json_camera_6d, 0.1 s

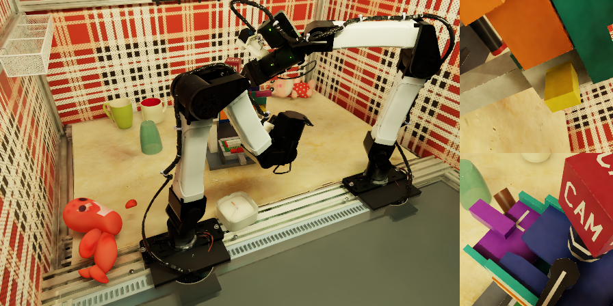R 43 -214 912, -64 20 74, 61 -46 65, 31. L 121 -86 960, -11 -46 88, 48 -80 -36, 0. Camera 640, 0 -82 -58
{"right": {"position": [0.043, -0.214, 0.912], "rotation": [-0.468, -0.866, -0.175, 0.609, -0.460, 0.646], "gripper": 0.031}, "left": {"position": [0.121, -0.086, 0.960], "rotation": [-0.869, -0.386, -0.310, 0.483, -0.798, -0.360], "gripper": 0.000}}

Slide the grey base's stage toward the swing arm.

{"right": {"position": [0.043, -0.215, 0.913], "rotation": [-0.467, -0.867, -0.176, 0.610, -0.460, 0.645], "gripper": 0.030}, "left": {"position": [0.110, -0.075, 0.957], "rotation": [-0.786, -0.524, -0.327, 0.610, -0.742, -0.277], "gripper": 0.000}}
